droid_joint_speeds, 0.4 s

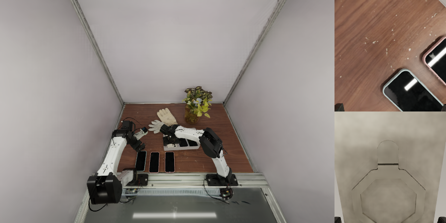R joints 53 123 92 -53 6 45, 269 36 24, 15 2 -99, 16 -99 0, 87. L joints 2 64 53 -66 14 45, 211 272 140, 22 -23 -95, -71 -70 0, 94. Camera -132 59 893, 65 1 -76, 0 -100 -1

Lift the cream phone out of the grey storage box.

[0.00, 0.00, -0.01, 0.00, 0.00, 0.00, 0.08, 0.00, 0.00, 0.00, 0.00, 0.00, 0.00, 0.00]
